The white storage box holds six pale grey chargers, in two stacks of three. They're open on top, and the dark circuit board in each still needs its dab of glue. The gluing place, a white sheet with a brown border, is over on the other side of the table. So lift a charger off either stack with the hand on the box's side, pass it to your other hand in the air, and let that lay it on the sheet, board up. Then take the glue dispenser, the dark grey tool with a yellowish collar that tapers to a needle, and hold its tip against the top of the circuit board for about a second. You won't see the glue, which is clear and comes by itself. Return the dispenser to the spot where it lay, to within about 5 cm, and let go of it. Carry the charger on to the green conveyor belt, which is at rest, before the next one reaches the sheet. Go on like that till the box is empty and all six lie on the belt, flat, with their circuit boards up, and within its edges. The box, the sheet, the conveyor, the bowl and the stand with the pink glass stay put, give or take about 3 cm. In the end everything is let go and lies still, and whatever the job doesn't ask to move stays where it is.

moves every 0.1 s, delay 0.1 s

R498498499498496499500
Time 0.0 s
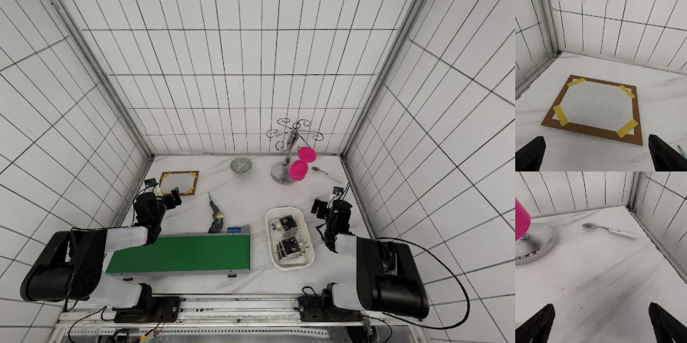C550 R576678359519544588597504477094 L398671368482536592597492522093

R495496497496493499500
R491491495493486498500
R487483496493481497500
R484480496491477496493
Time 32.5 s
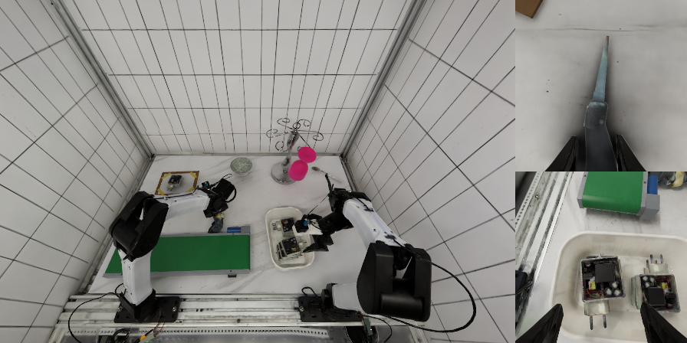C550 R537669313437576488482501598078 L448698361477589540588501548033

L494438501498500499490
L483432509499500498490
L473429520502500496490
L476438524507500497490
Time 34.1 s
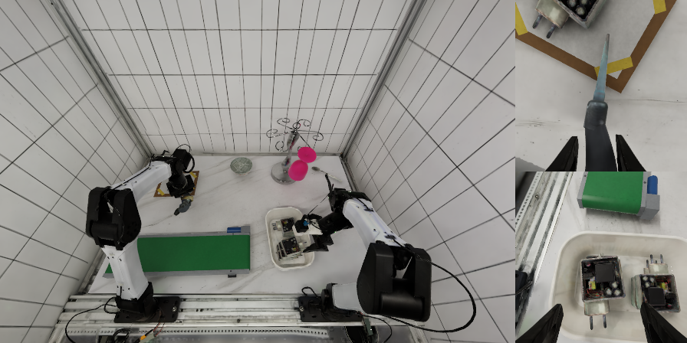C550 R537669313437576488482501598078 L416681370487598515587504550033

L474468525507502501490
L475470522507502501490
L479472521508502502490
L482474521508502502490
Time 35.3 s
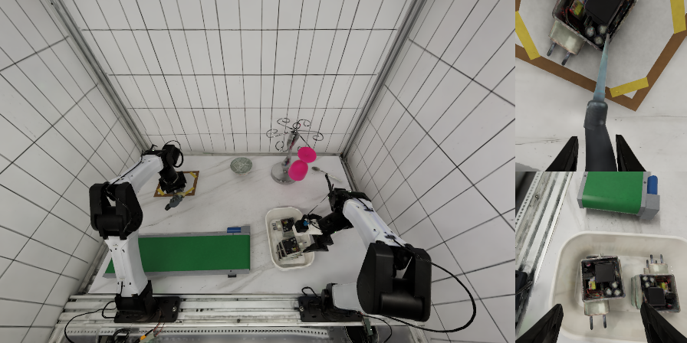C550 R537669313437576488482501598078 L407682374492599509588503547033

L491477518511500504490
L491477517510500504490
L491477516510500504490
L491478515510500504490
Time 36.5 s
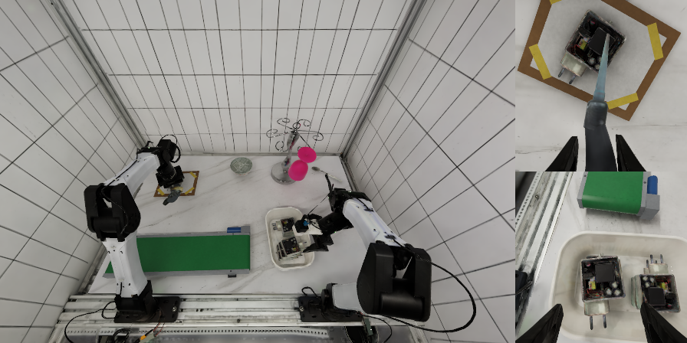C550 R537669313437576488482501598078 L404677379489598519588501548033

L501502498
L501502498
L501502499
L501502499
L501502499
L501502499
L501502499
L501502499
L498508498
L496513497498500499490
L496514496
L496514498
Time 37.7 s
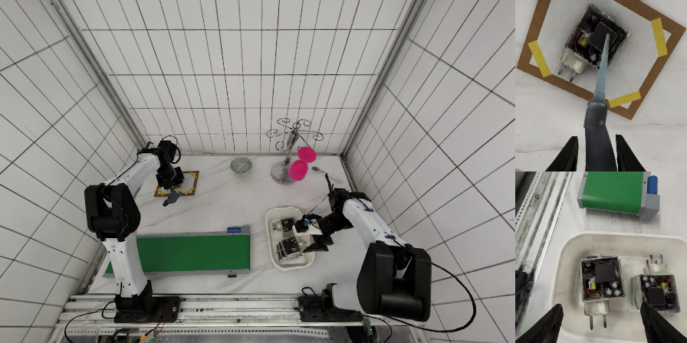C550 R537669313437576488482501598078 L404678378489598517588502548033

L496516499
L497516499
L498515499
L498515500
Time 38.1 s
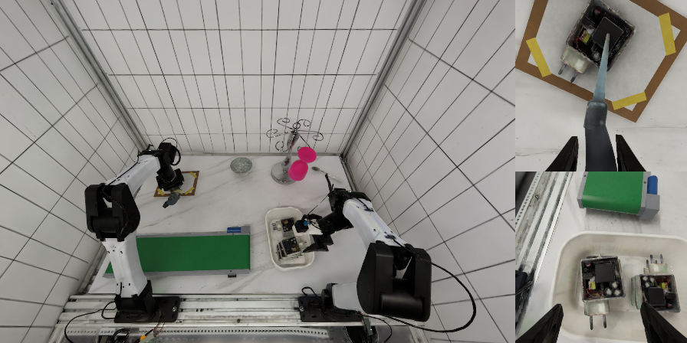C550 R537669313437576488482501598078 L403680378489598517588502548033

L498514500
L498513500
L498512500
L499512499
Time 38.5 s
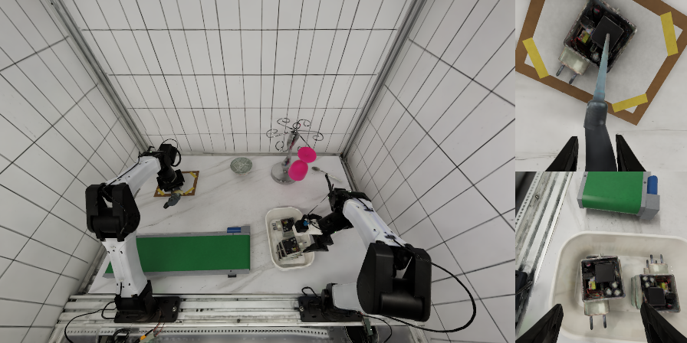C550 R537669313437576488482501598078 L403682378489598517588502548033

L499513498
L499513497
L499512498
L499512498497500498490
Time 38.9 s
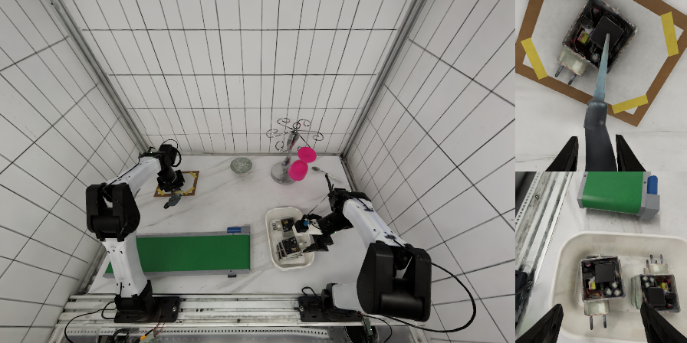C550 R537669313437576488482501598078 L403683378489598518588502548033

L499511498497500498490
L499512498497500498490
L498512498
L498512498
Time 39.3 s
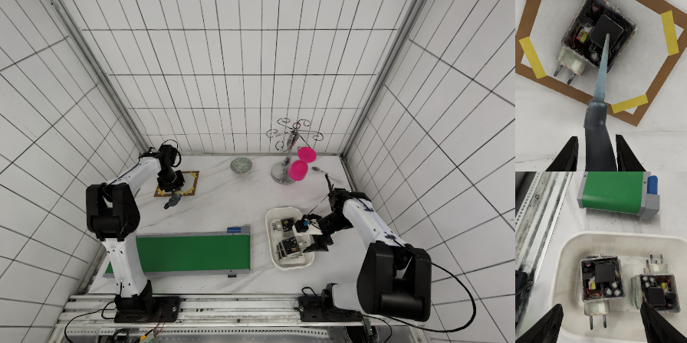C550 R537669313437576488482501598078 L403683378490598518588501548033

L499512498
L499512497497500499490
L499512497497500499490
L499512497
L499512497
L499512497
L500511498
L500509499
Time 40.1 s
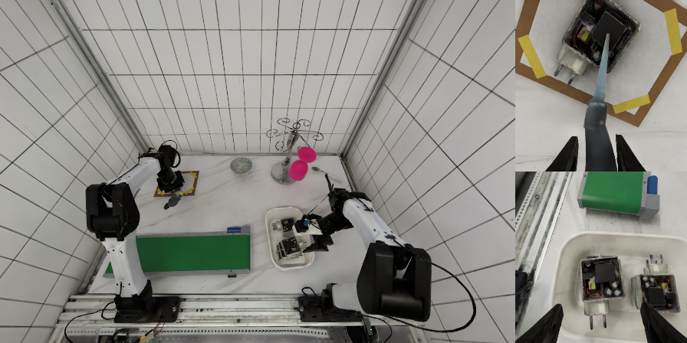C550 R537669313437576488482501598078 L403684377490598516588501548033

L500505499
L500505499
L500505499
L500504499
L500504499
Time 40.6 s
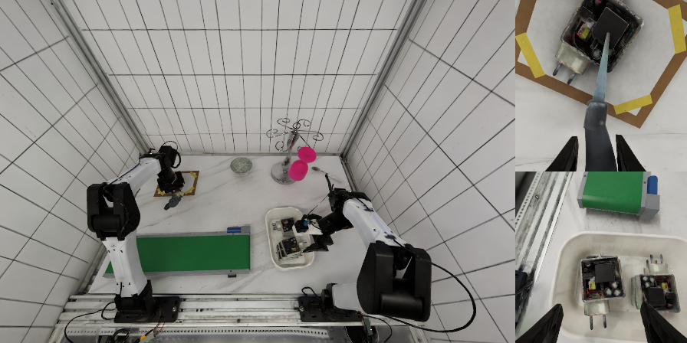C550 R537669313437576488482501598078 L403685378490598516588501548033

L500503498
L500503498
L500502498
L500501498
L500501498
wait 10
L501490498
L502480496
L514471492502500501490
L527462488503499502490
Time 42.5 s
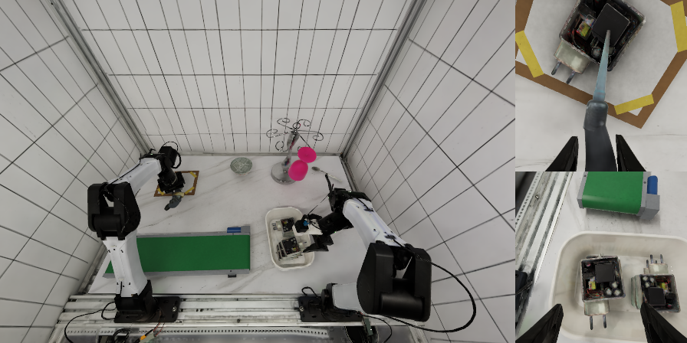C550 R537669313437576488482501598078 L403685377490598515588501548033

L538466487506499503490
L548468487510499503490
L547471491513498503490
L541472499516495504490
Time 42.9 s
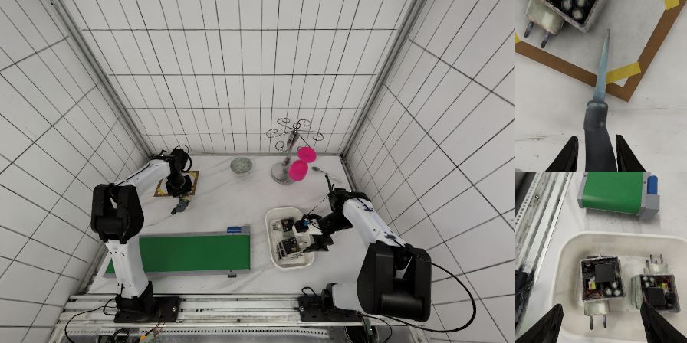C550 R537669313437576488482501598078 L415685370488599511589505545033

L538472505519494504490
L537472507520494504490
L539473507520494503490
L541473507521494503490
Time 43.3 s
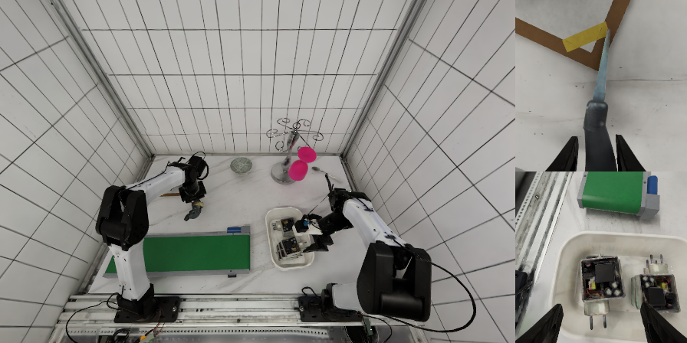C550 R537669313437576488482501598078 L428688366483597516589508545033

L540473508521494502490
L534483508520494501490
L529492509519494501490
L521496510517494500490
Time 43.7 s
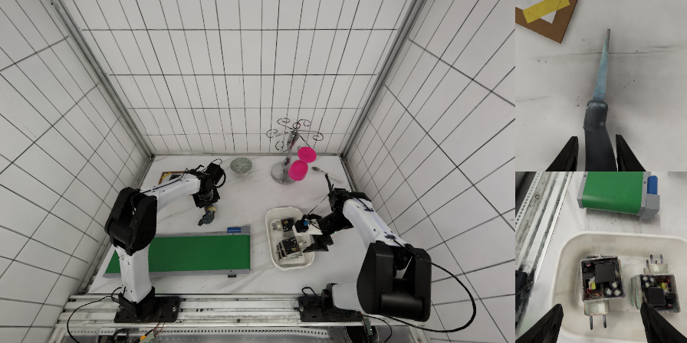C550 R537669313437576488482501598078 L441690363480595524589507546033

L514501513515495500490
L508507515513495499490
L505509515511496499490
L504507514510497499490
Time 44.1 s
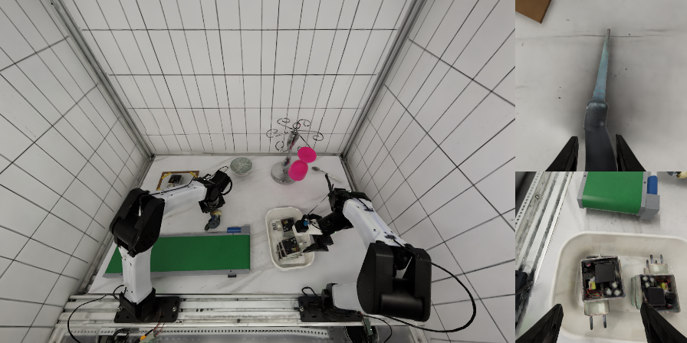C550 R537669313437576488482501598078 L445697362478593528588506548033

L505500515510498499490
L505503512508498499490
L504502510506498499490
L503502508505498500490
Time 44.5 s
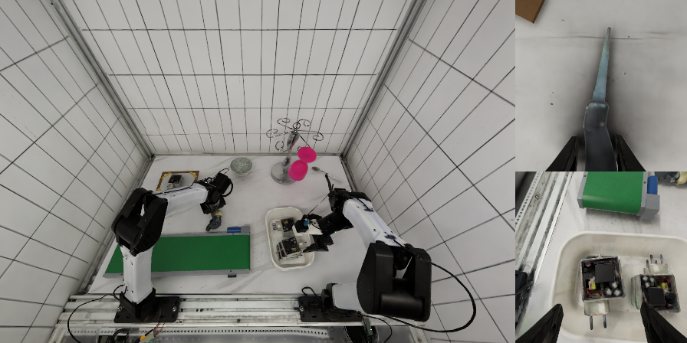C550 R537669313437576488482501598078 L445698363478592532587504549033

L503502506504498500490
L503502505504499500490
L502502505503499500490
L502502505503499500490
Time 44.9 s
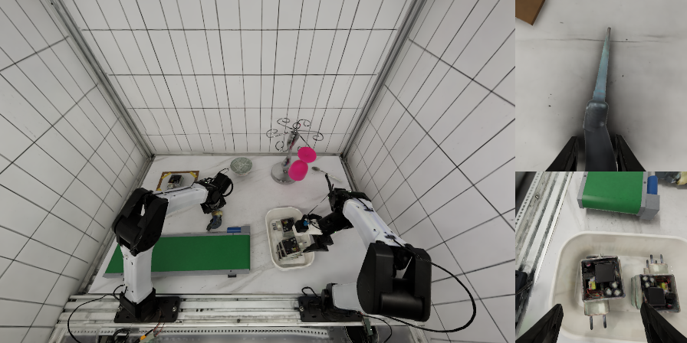C550 R537669313437576488482501598078 L445698364478592533587503549033

L502502504502499500522
L502502503502499500522
L502502503502499499516
L502502501
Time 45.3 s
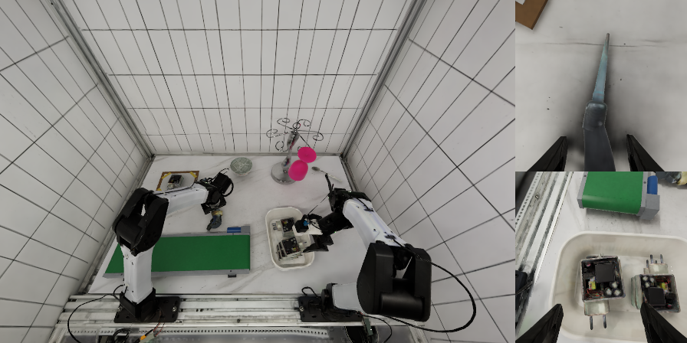C550 R537669313437576488482501598078 L446698365478591535587502550053

L501502500
L501502499
L501502498
L500502498
L500491499
L500480499
L498459500
L497438502500501500500
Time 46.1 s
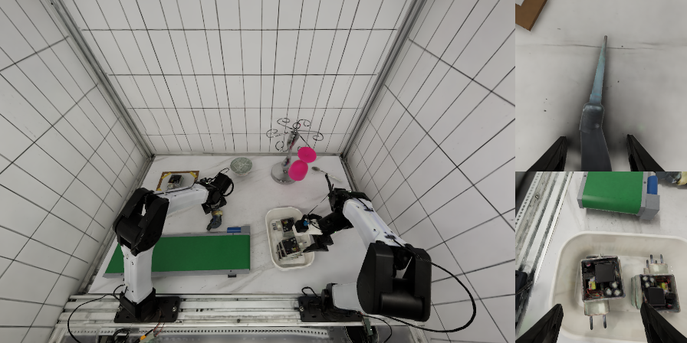C550 R537669313437576488482501598078 L446698365478591535586502550053

L485438512501506499506
L473443521503510498506
L462454523503512498500
L460465525503515499505
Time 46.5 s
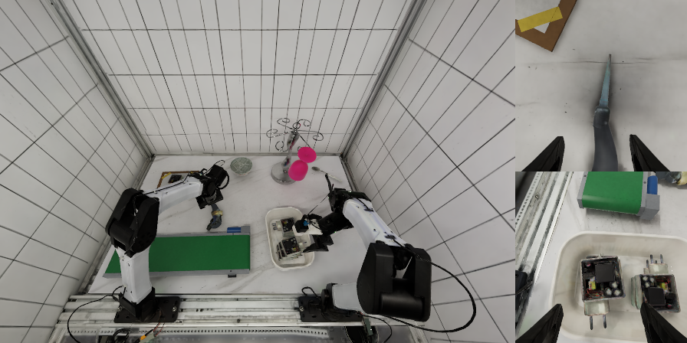C550 R537669313437576488482501598078 L440689367479592532588503548058

L465470526504518499505
L468472527505520499500
L480471522506517498500
L479472523506517498505
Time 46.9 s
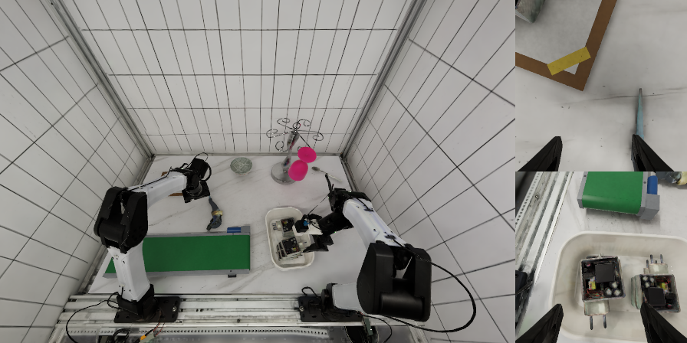C550 R537669313437576488482501598078 L427689372483594530592505538063

L477473526506517498505
L471474530506519498500
L477473528507514499500
L476477530507515500505
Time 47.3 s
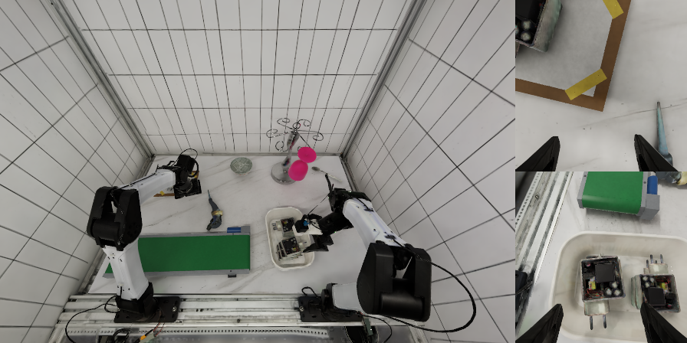C550 R537669313437576488482501598078 L417688377489595531596502527067

L476481529506517500505
L470483533505519499500
L475481527506514500500
L475479526506514500500
